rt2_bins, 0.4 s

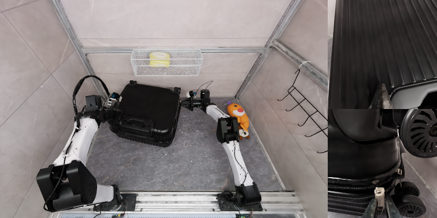R 599 -63 91, 9 99 -11, 100 -10 -2, 13. L 402 313 226, 66 -31 -69, -40 -92 2, 0. Camera -48 63 802, 64 0 -77, 0 -100 0

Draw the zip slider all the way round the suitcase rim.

0 128 129 128 128 127 128 220 128 128 128 128 128 128 255
